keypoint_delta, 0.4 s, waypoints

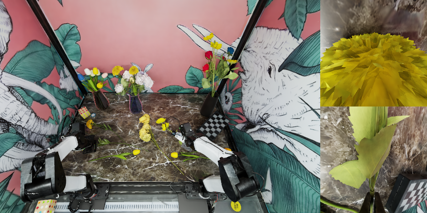R 202 829 394, 18 88 44, 44 -48 76, 5. L -392 847 363, 11 95 29, -20 -27 94, 3. Camera 882, 1 77 63, 100 -2 0

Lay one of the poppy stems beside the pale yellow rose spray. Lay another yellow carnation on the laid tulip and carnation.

R497500505485510488504484527 L499505493492500511495509459
